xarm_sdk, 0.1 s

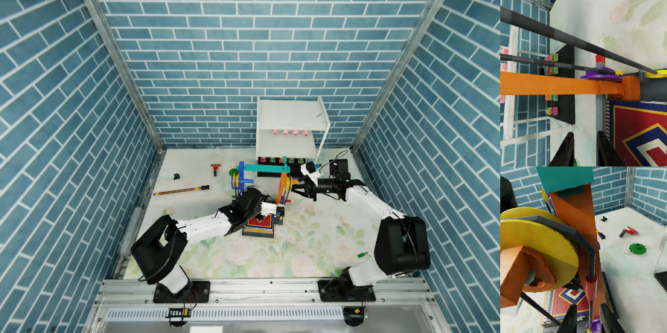R 330 -118 209, 14 96 -25, 97 -19 -16, 23. L 317 -21 132, 63 -57 -52, -62 3 -78, 23. Camera -122 58 892, 63 -1 -78, -1 -100 0
right.set_servo_cartesian([329.8, -117.8, 208.9, -147.6, -72.4, 48.0])
right.set_gripper_position(211)
left.set_servo_cartesian([316.7, -21.5, 131.9, -123.7, -19.7, -119.2])
left.set_gripper_position(212)

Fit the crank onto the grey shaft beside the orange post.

right.set_servo_cartesian([329.9, -130.0, 220.6, -151.4, -73.5, 51.3])
right.set_gripper_position(212)
left.set_gripper_position(215)
